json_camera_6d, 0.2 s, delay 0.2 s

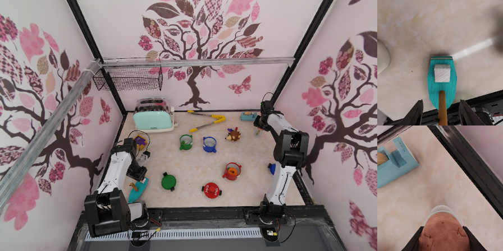R 486 4 1010, 31 23 92, 82 43 -39, 47. L -263 270 796, 0 68 74, 91 31 -28, 43. Camera 879, -1 -65 -76
{"right": {"position": [0.486, 0.004, 1.010], "rotation": [0.489, -0.871, 0.057, 0.815, 0.433, -0.385], "gripper": 0.047}, "left": {"position": [-0.263, 0.270, 0.796], "rotation": [0.420, -0.669, 0.613, 0.908, 0.309, -0.284], "gripper": 0.043}}

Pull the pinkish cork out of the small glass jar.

{"right": {"position": [0.486, 0.002, 1.009], "rotation": [0.489, -0.871, 0.056, 0.815, 0.433, -0.385], "gripper": 0.001}, "left": {"position": [-0.263, 0.270, 0.796], "rotation": [0.420, -0.669, 0.614, 0.908, 0.309, -0.284], "gripper": 0.044}}
